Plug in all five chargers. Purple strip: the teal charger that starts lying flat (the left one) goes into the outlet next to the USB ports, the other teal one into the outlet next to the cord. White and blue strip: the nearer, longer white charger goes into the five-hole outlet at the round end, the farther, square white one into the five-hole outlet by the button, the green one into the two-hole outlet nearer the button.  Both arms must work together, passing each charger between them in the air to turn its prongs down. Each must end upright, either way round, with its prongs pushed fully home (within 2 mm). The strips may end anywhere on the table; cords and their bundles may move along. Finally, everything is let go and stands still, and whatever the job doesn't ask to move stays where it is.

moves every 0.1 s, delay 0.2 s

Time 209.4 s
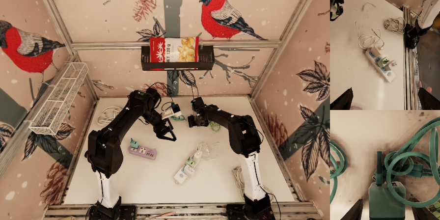C550 R544718404494593537599501514051 L506664350571565473508454412092

R500500500500500500461
R500500500500500500460
R500500500500500500460
R501494490 L497498501500500501483
R503488479 L496496501500500501483
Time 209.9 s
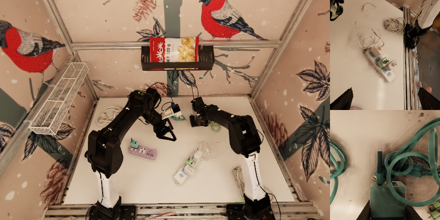C550 R544718404494593537599501514041 L506664350571565473508454412092

R503464477502500499490 L494494502500500500490
R501440485505499500490 L493492504
R499425486516495497490 L493492504
R502423479523491494490 L492492505
R504428471530488490490 L491493505
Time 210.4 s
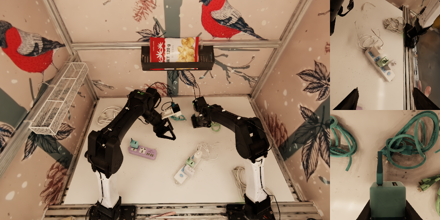C550 R545703396493591540599500515041 L505663350571565473508455411076

R502430474535486488490 L491494505
R501430481539485488490 L493497504
R501426485541485488490 L495500503
R501422486542486488490 L497501503
R500418485543486488490 L497501504
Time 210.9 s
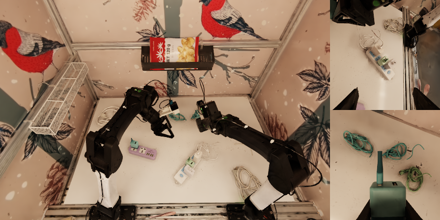C550 R546677379492571570593480531041 L503660351571565473508455411076

R495423480543484487490 L498501504
R490429475543483486490 L498501505
R472466472533482484490 L498501504
R457499471524482482490 L499500502
R447525471516483481490
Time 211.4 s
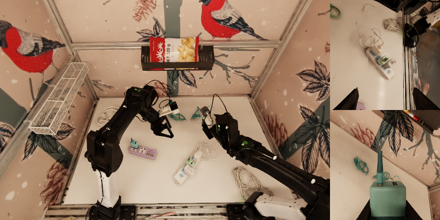C550 R544653365479533592579451536041 L503661352571565473508455411076

R448537472512484481490
R455532477511487484490
R459525480511489487490
R466517485510492491490
R471513488509494494490
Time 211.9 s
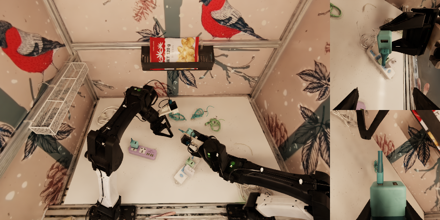C550 R524670351463532587551429548041 L502661352571565473508455411076

R482505496507498497490
R491499502506500500490
R496495505505501502490
R497496505504501502490
R497498505502501501490
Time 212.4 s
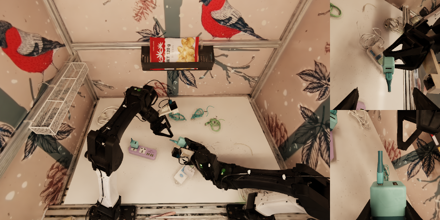C550 R518674347459531586543423548041 L502661352571565473508455411076

R497499505
R497499504
R498498504
R499497503
R499496502
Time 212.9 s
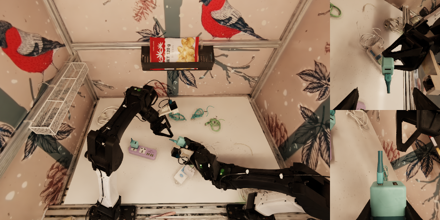C550 R517674347460529587543422546041 L502661352571565473508455411076

R498497501
R499498500
R499498501
R499498501
R499498500
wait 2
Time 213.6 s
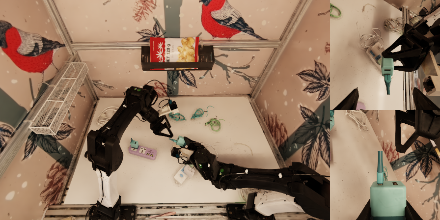C550 R517673348459528587544422546041 L502661352571565473508455411076

hold
hold
L505505497500500500487
L510510494500501499487
L514516491500501499492
L517516488500501498500
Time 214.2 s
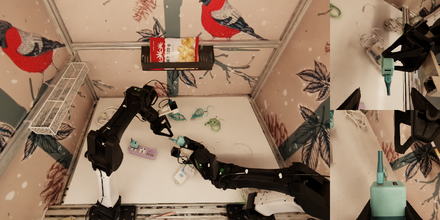C550 R517673348459528587544422545041 L503662352571565473508454412064

L519513488502501497500
L519507490504500496500
L520504491505499496500
L520504492505499497500
L518503494504499497500
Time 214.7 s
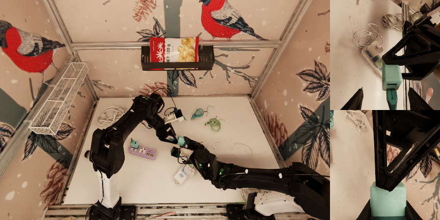C550 R517673348460528587544422545041 L509671347570564468506450413063

L516502496504499498500
L509498498504499498500
L505496498504499498500
L501495498503499499500
L500494497503499499500
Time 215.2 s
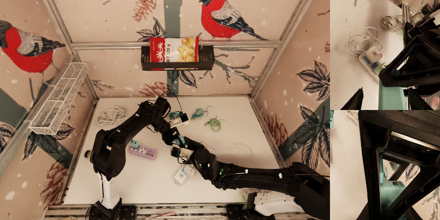C550 R517674348460528587544422546041 L515675346571563469505452413063

L499493497
L499493496
L499493497
L500495498
hold
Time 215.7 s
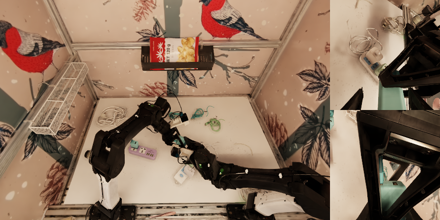C550 R517674348460528587544422546041 L515674345572563471506453412063

L499502500
L499503500
L499502501
L499502501
L499502501
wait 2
L499501501500500501460
L500501500500500501460
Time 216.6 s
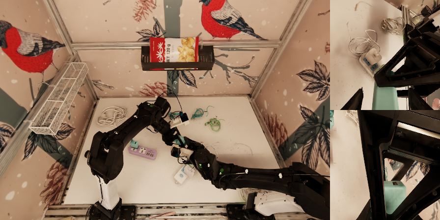C550 R517674348460528587544423546041 L515673345572563472505454411063

L500501500500500500460
L500501500499500500475
L500501500499500500475
L500500500500500500475
R500500500501500500518
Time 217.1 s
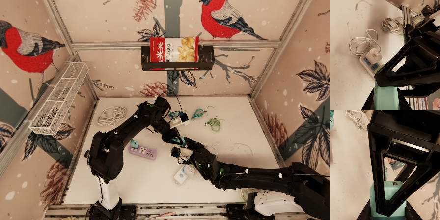C550 R517674348460528587544423546041 L515673345572563472506454411026

R500500500501500500518
R500500501500500500517
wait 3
R505497487
R511493474
R529490465497504503500
R544495462493508505500
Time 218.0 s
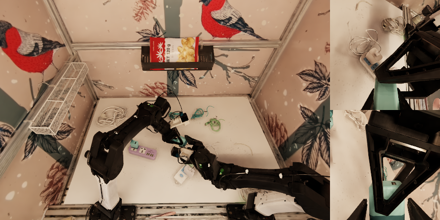C550 R517672347459527587544423545058 L515673345572563472506454411026

R562509488485519509500 L491503502502503505490
R572523512478526512500 L483506504505506510490
R576533528472530514500 L467510508510511519490
R576533531470530517500 L455516511514515526490
R568526526470527522500 L442522512515518533490
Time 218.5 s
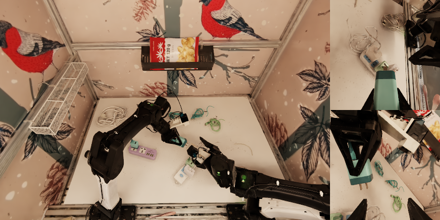C550 R534664341469528591565437542058 L513673345568568472505457410026

R562520523471525525500 L434526511516520537490
R556520521472523526500 L430526510516521540490
R552521518472521526500 L427525511517522541490
R542523515473517524500 L426523514518522542490
R535522512475514522500 L426521516518522542490
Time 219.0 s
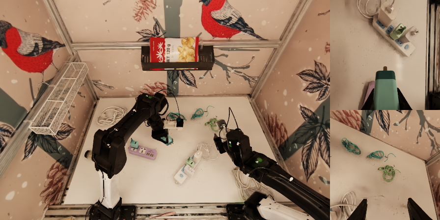C550 R567668357500552586595474516058 L492680351529594481495481402026

R524519507479510519500 L427520515518521541490
R519517504482509517500 L431514517519521538490
R508514498487504512500 L446516518518517529490
R500512495491501508500 L461521518516514522490
R495510492494498505500 L476526516512509514490
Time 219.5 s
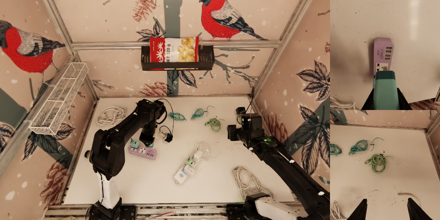C550 R582671364503568573600497498058 L469690354482598497476492403026

R496508493495498503500 L487526514509505508490
R497507494496499502500 L494514514507502504490
R498507494496499501500 L497505512506501502490
R499506496497499501500 L497500509504501502490
R499504497 L495500505502501503490
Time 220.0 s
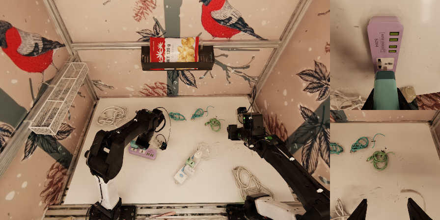C550 R580673363500570571600501499058 L464698357474596506470498405026

R500503498 L494500502501501503490
R501502499 L494500501501501503490
L495500501
L496500500
L498499500
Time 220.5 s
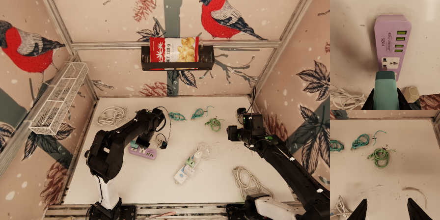C550 R580673362499572570600502500058 L463699358472596508468499405026

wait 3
L500502501499499500490
L500503502
L500504503
L500505502
L501507502
L501508502
